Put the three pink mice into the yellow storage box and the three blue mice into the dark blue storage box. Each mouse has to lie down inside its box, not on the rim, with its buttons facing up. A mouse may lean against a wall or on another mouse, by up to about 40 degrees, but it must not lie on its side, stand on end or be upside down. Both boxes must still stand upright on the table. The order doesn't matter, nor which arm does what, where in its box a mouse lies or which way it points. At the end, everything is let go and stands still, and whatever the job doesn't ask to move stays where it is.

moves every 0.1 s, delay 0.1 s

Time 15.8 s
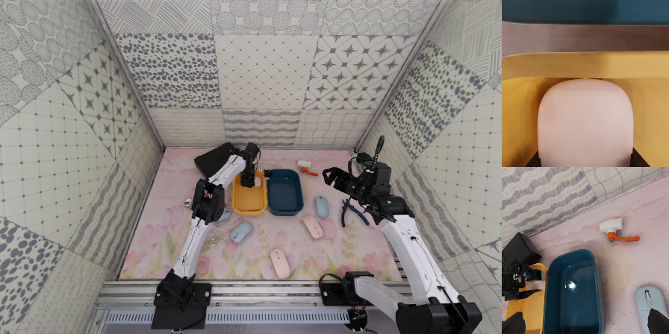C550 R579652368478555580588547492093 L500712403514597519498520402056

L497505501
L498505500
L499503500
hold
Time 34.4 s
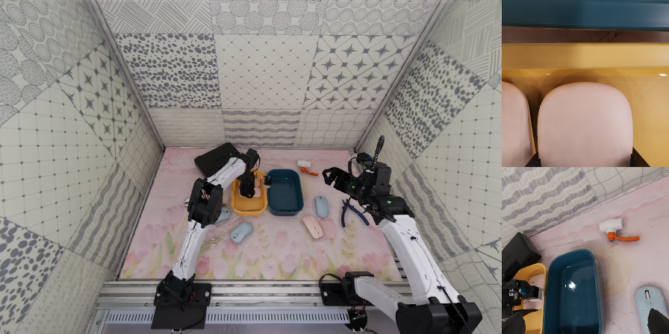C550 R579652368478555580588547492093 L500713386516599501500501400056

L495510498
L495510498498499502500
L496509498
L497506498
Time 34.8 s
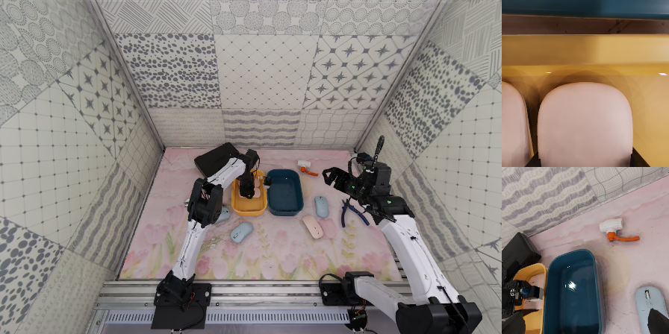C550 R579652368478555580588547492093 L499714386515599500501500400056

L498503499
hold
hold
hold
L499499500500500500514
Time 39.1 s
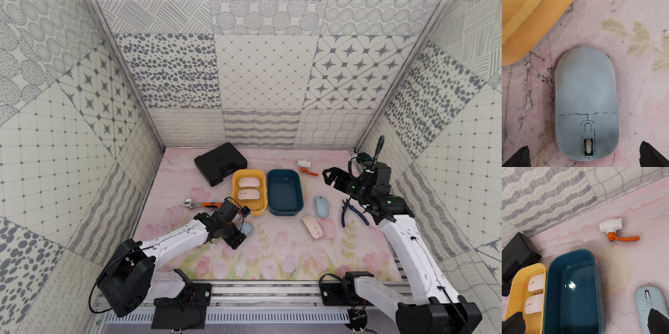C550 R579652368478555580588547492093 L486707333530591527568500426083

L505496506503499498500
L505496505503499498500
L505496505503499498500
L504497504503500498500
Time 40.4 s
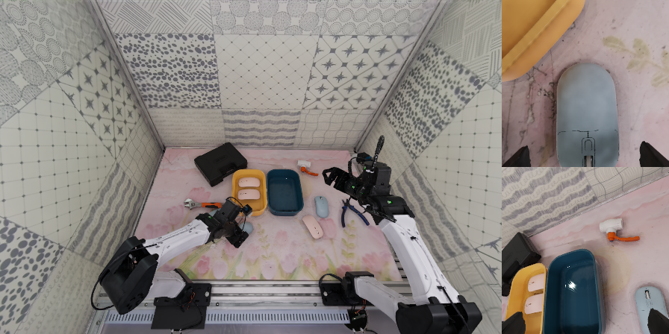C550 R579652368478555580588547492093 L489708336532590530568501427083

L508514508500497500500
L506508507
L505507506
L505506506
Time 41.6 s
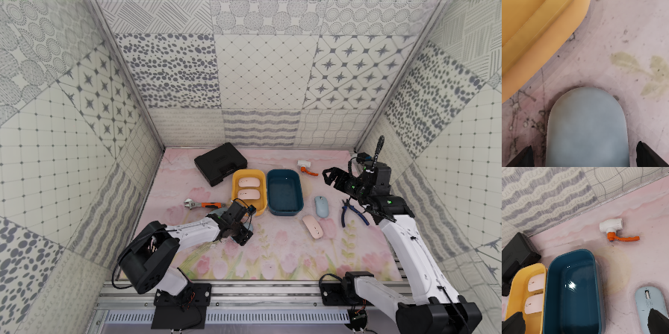C550 R579652368478555580588547492093 L493715340531590532570501429078

L499503499
L499503499
L499503499499500500475
L500502499499500500475
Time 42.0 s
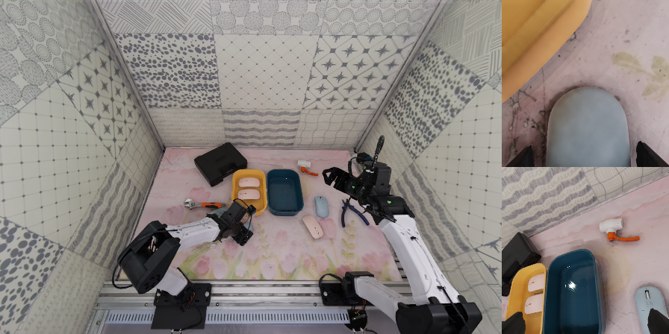C550 R579652368478555580588547492093 L493716340531590532571501429072

L500501500500500500487
L500500500500500500495
L500501500500500500495
L500501500500500500495
L500500500500500500505
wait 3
L500478500501503501500
L501455500503507501500
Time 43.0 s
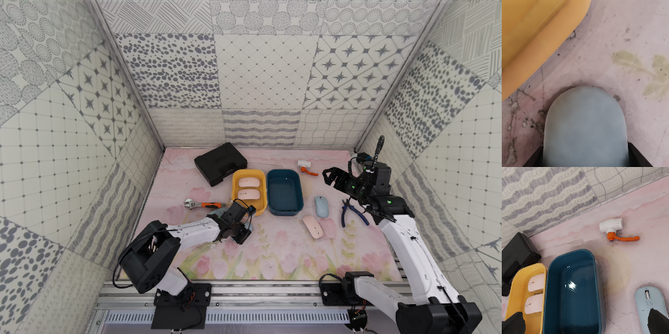C550 R579652368478555580588547492093 L493716339531590531571501429059

L503445504504510502500
L509441509507512500500
L514451515506513501500
L516461517505515503500
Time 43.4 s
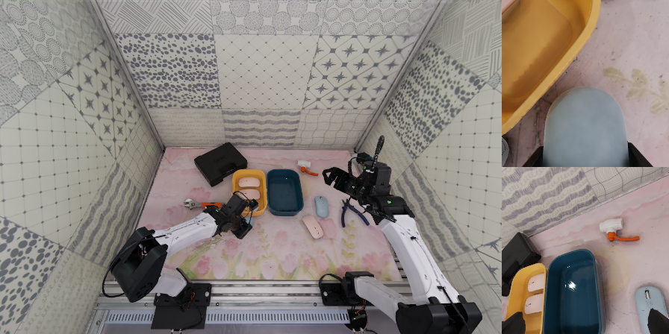C550 R579652368478555580588547492093 L494704341532589533567503426059

L522467524506516504500
L527472528506517503500
L529475529506517503500
L521480519505513501500
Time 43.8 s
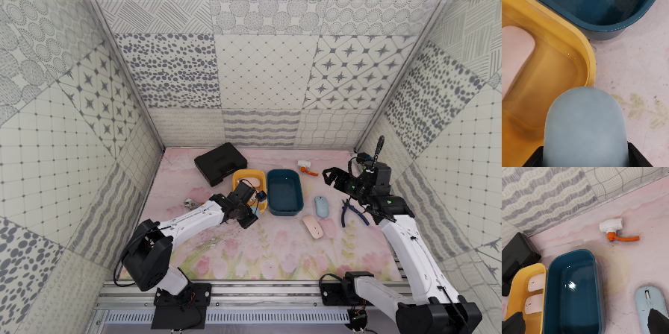C550 R579652368478555580588547492093 L501695350532589533555511417059

L522480521506513500500
L525481524506514500500
L532480533507516500500
L525481525506513499500
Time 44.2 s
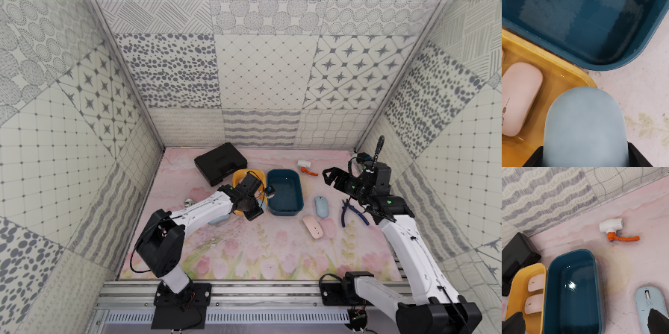C550 R579652368478555580588547492093 L508693357533588533545516412059

L523482524506513500500
L524483526506514500500
L531482534508515500500
L523485525506512499500
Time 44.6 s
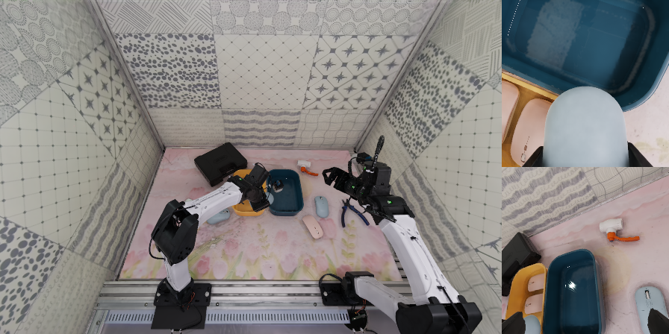C550 R579652368478555580588547492093 L516691366536587533535521409059

L522486524506512500500
L524485526506513500500
L531483534508515500500
L523486525506512500500
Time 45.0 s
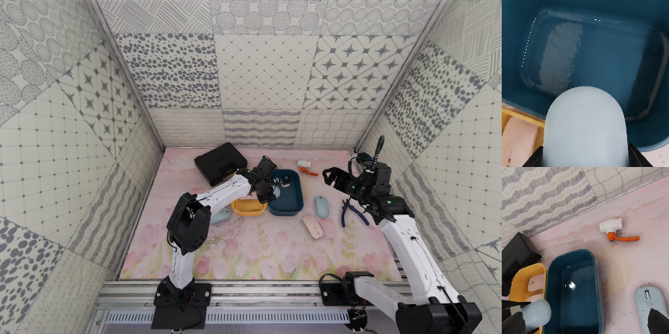C550 R579652368478555580588547492093 L524691375537586534525526407059

L521488523506512500500
L522489525506513501500
L528488531507514500500
L521489524506512500500
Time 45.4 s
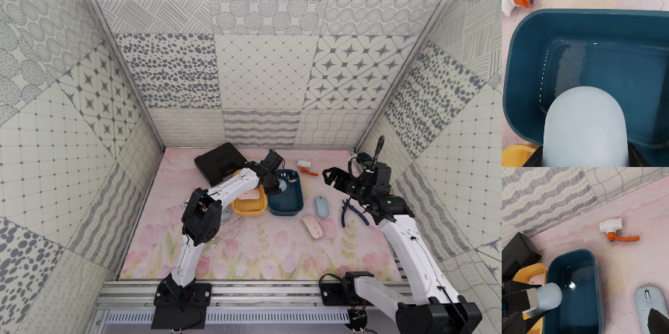C550 R579652368478555580588547492093 L531690384539585535515532407059

L516493518504511501500
L513494514503510501500
L514493516504510500500
L512495513503509500500
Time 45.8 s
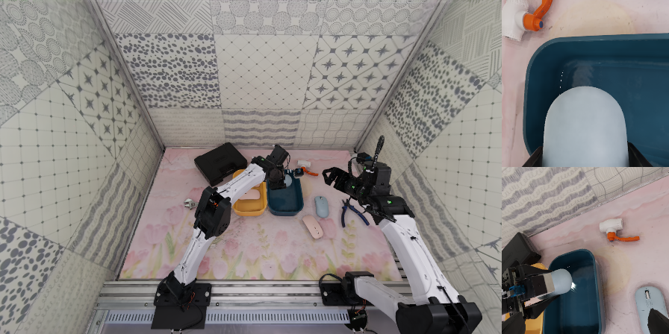C550 R579652368478555580588547492093 L538691391541584536506537407059

L509495510503508500500
L507493509502507499500
L505493506502505498500
L505494506501504498500
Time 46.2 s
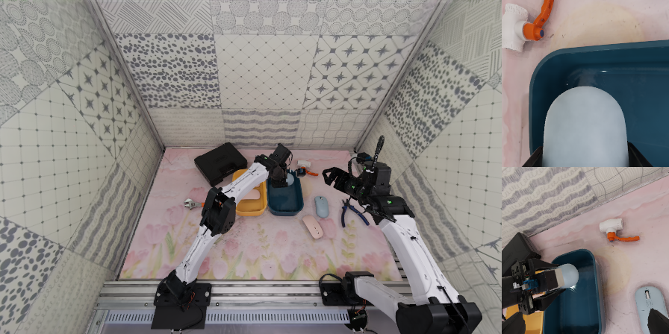C550 R579652368478555580588547492093 L540693394541584535500539408059

L504496505501503498500
L505497506501503497500
L504497505501503497500
L504493505501503497500
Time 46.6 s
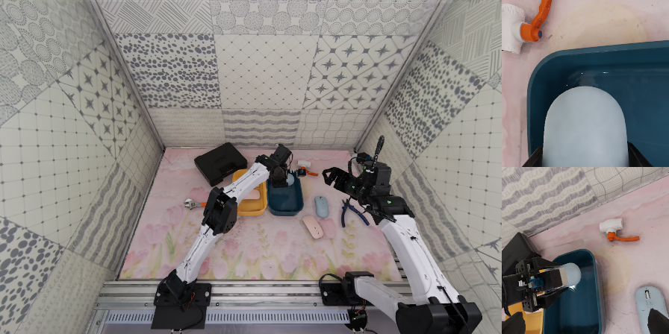C550 R579652368478555580588547492093 L541695395541584535499539408059

L504491505502503497500
L504489504502502496500
L503488504502502496500
L503488503502502496500
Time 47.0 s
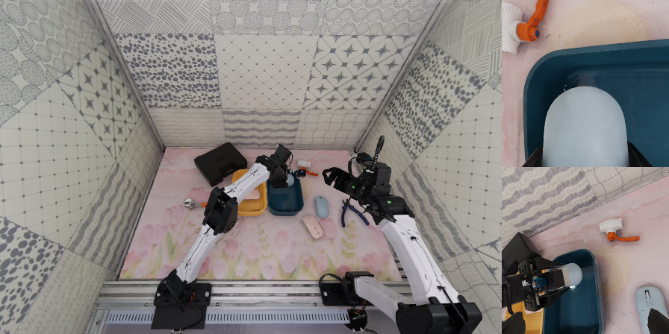C550 R579652368478555580588547492093 L541696395541585534498539408059

L503488503502502497500
L503489503502502497500
L502489503501502497500
L502489502
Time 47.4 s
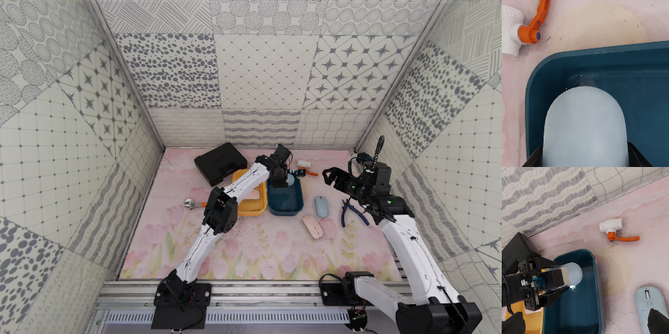C550 R579652368478555580588547492093 L541696395542584534498539408059

L502491502
L501497500
hold
hold
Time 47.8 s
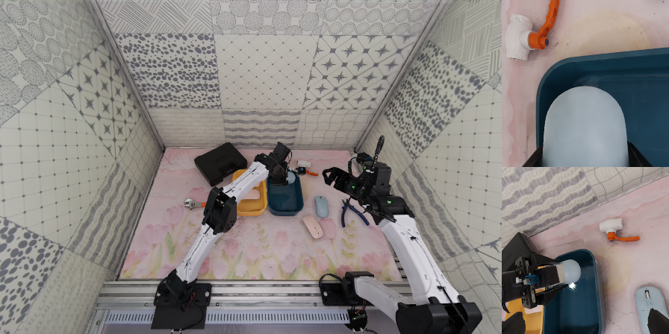C550 R579652368478555580588547492093 L542693396545582535498540408059

L499501498
L499502498
L499502498
L500502498
L500502499
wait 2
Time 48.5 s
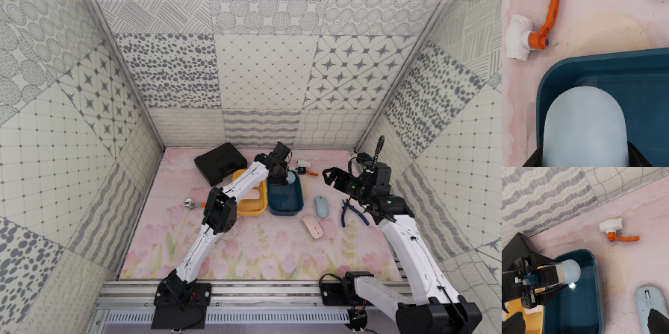C550 R579652368478555580588547492093 L542693396545583535498540408059

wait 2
L501511509
L502522519
L502522518
L498532516
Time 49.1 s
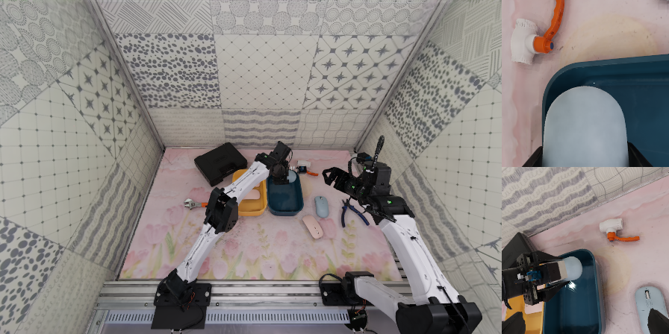C550 R579652368478555580588547492093 L544694399546581536498541409059

L496532512498500502500
L499527513
L500518511
L500515509
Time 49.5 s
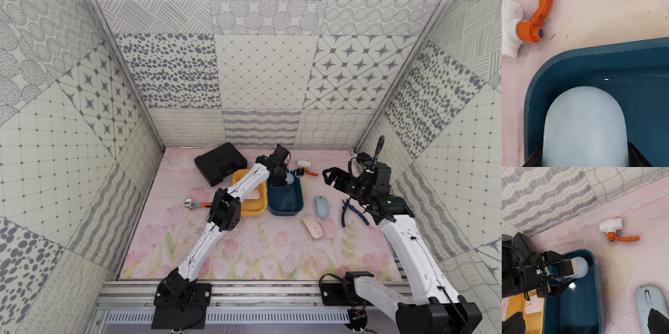C550 R579652368478555580588547492093 L543704402544583534497539408059

L501513508
L501513508
L500517506
L499522504
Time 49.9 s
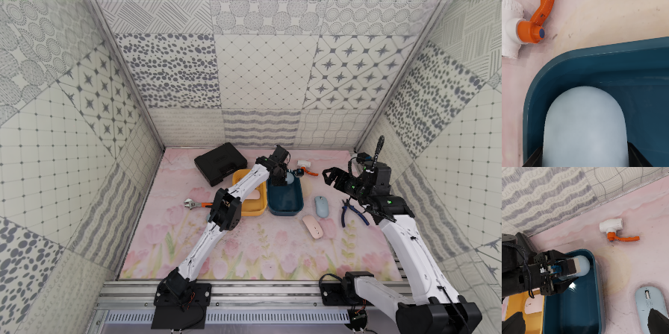C550 R579652368478555580588547492093 L543705404545582535497540409059

L498521504
L498520505
L498521504
L498520504
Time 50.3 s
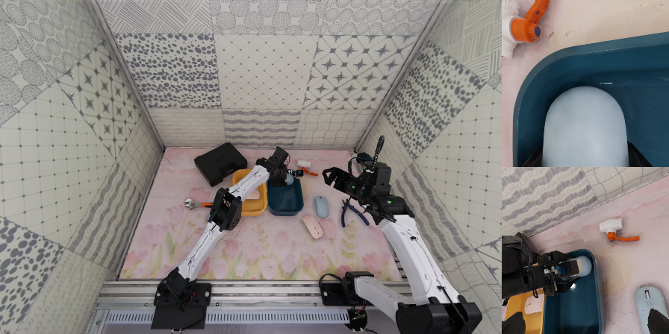C550 R579652368478555580588547492093 L544707404545582535497541409059

L497519503
L497516502
L497513502
L497512502
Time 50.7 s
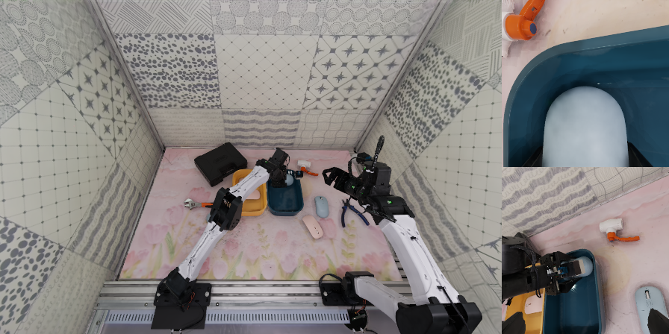C550 R579652368478555580588547492093 L544709404545582535497541409059

L497511502
L497510502
L498509501
L500507499
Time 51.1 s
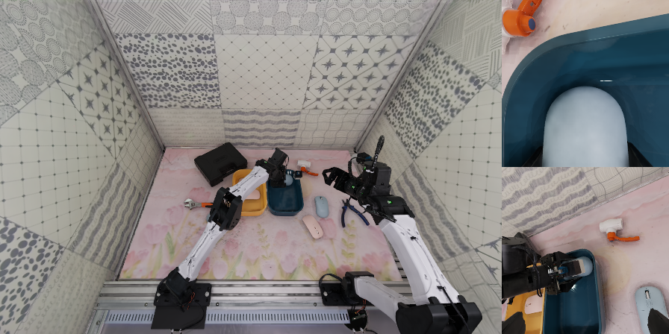C550 R579652368478555580588547492093 L543711405545582535498541409059

L501504499
hold
hold
hold
L501500499500501500514
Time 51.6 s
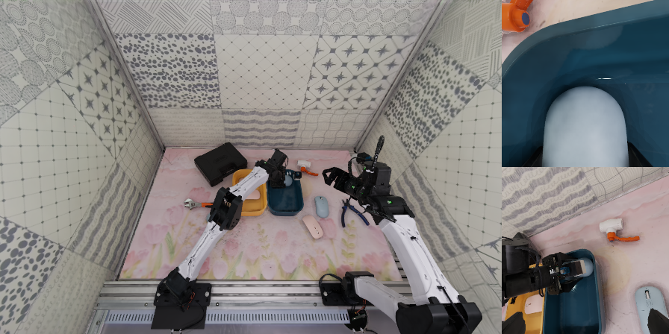C550 R579652368478555580588547492093 L543712405545582535498540408059

L501500499500501500507
hold
hold
hold
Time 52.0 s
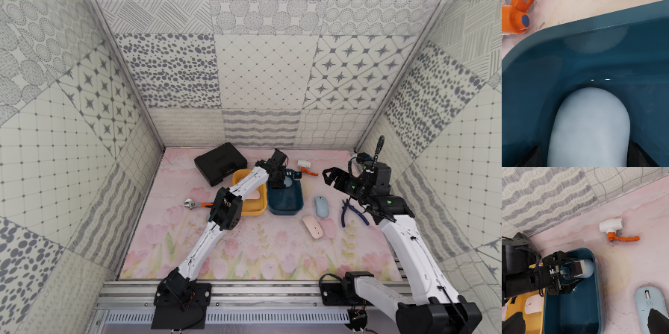C550 R579652368478555580588547492093 L543712405545582534497540408066

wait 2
L497483498501500499500
L495465497503500498500
L488452492501499499500
L481437489499497499500
L472432485497495499500
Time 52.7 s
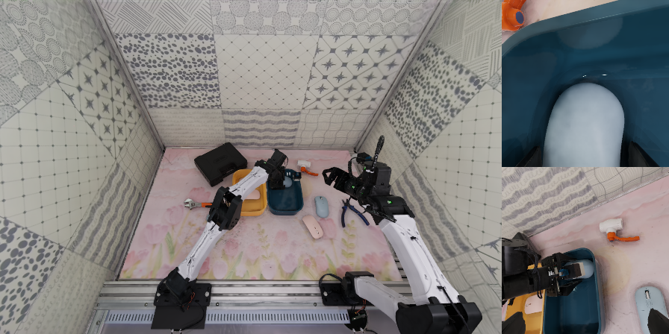C550 R579652368478555580588547492093 L542711403544583533496539408066

L462436481494494500500
L455451477492493500500
L452465475492492501500
L453476472492492501500
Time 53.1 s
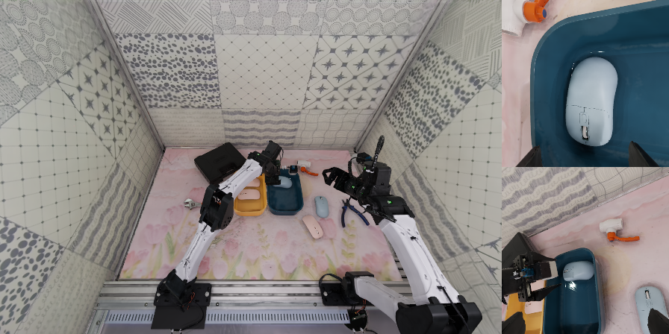C550 R579652368478555580588547492093 L532697399542585531499534406066

L469479481495494499500
L472479483497495498518
L469480482497494497518
L460482476496493498510
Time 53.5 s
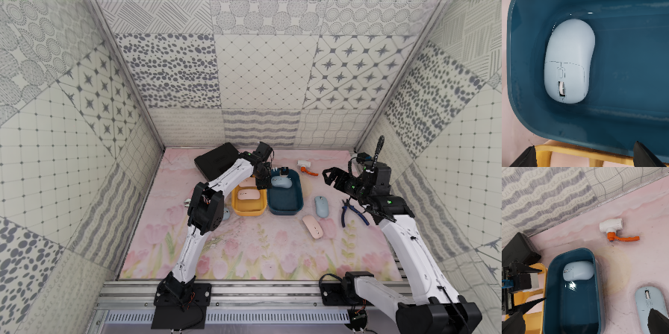C550 R579652368478555580588547492093 L522696393539588527503528404074

L470477485499494497500
L472476488500494496500
L471481485499494497500
L463488477496494498500
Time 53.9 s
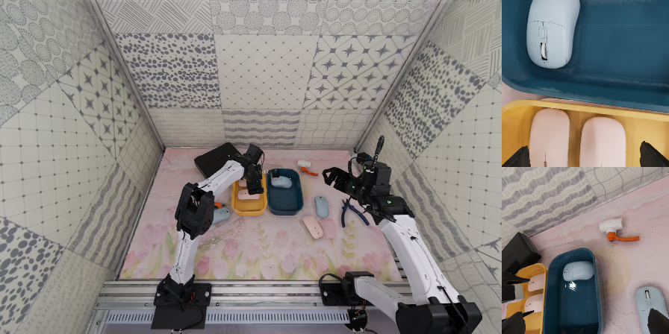C550 R579652368478555580588547492093 L512696387537590524507523403083

L471486483498494498500
L471484484499494498500
L470485482499494498500
L463488476497494498500
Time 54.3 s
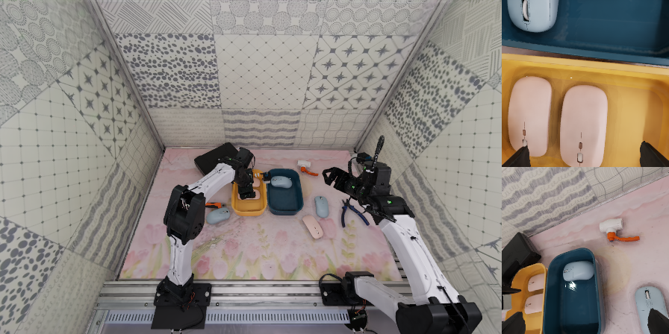C550 R579652368478555580588547492093 L501697380535592520512517402083

L471487483498495498500
L471487483498495498500
L470490479497496499500
L462493472496495500500
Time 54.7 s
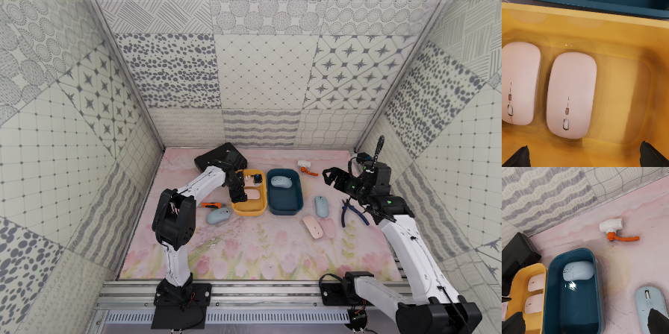C550 R579652368478555580588547492093 L492697376534592519518513402083

L470490479498496500500
L470491478497496500500
L469494476496497500500
L461498470495496501500
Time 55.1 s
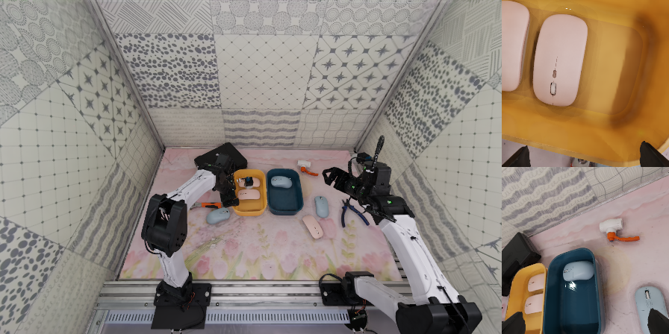C550 R579652368478555580588547492093 L483697371532593518522511403083

L470495475496497501500
L471495475496497501500
L470498474496497500500
L464502470495496501500
